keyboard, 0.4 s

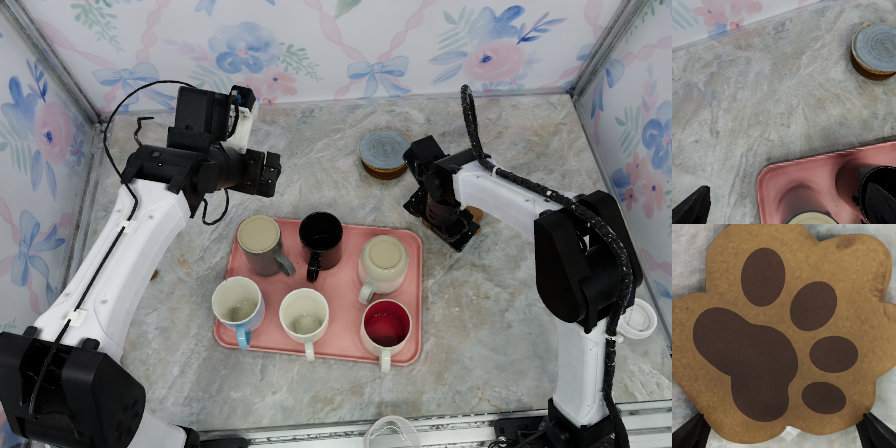R 207 820 416, 14 98 13, 70 -1 -71, 93. L -148 612 429, 17 78 60, 96 0 -28, 93. Camera 834, 0 89 46, 100 0 0

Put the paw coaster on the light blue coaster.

R> d2 w2
